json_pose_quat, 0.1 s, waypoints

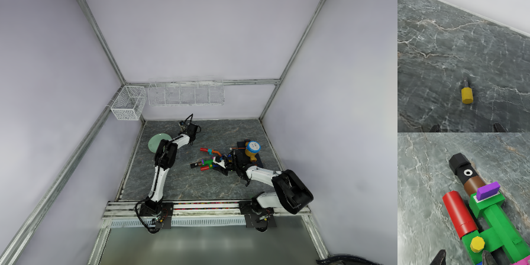R 237 -68 72, 23 82 -52, 97 -26 2, 29. L 557 173 58, 71 45 -54, 54 -84 0, 39. Camera -108 38 889, 62 0 -78, -2 -100 -1
{"right": {"position": [0.237, -0.068, 0.072], "rotation": [0.292, -0.689, -0.533, -0.395], "gripper": 0.029}, "left": {"position": [0.557, 0.173, 0.058], "rotation": [0.133, -0.843, -0.247, -0.459], "gripper": 0.039}}

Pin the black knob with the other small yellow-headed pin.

{"right": {"position": [0.238, -0.068, 0.072], "rotation": [0.292, -0.689, -0.532, -0.395], "gripper": 0.030}, "left": {"position": [0.560, 0.175, 0.060], "rotation": [0.136, -0.838, -0.249, -0.465], "gripper": 0.038}}
